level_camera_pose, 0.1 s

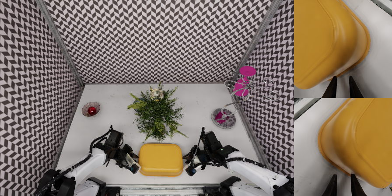R 187 843 250, -62 78 9, -54 -51 67, 21. L -82 843 256, 63 77 4, -54 48 -70, 20. Camera 881, -2 78 62, 100 2 0
R547711313438578509446449567021 L480711314563577504446548430020

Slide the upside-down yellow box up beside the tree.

R543707314431571508447441561021 L483707316569572505449554433020
